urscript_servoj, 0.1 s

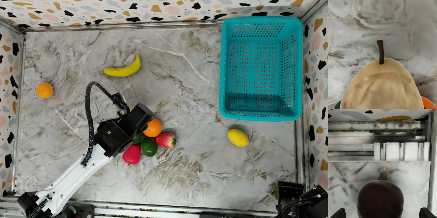R joints -48 71 38 -44 12 41, 125 -497 58, -1 -31 -95, -100 1 1, 77. L joints -41 127 107 -63 -15 -63, 377 39 74, 26 11 -96, 40 -92 0, 60. Camera 361 -167 854, 7 12 -99, 1 -99 -12
servoj([-0.8403, 1.2453, 0.6681, -0.7689, 0.2133, 0.7236]) # right
rq_move(47) # right
servoj([-0.7142, 2.2130, 1.8651, -1.0954, -0.2672, -1.1015]) # left
rq_move(92) # left

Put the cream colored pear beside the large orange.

servoj([-0.8542, 1.2919, 0.6207, -0.6803, 0.1839, 0.6862]) # right
rq_move(46) # right
servoj([-0.7036, 2.2714, 1.8625, -1.0285, -0.2633, -1.0758]) # left
rq_move(119) # left
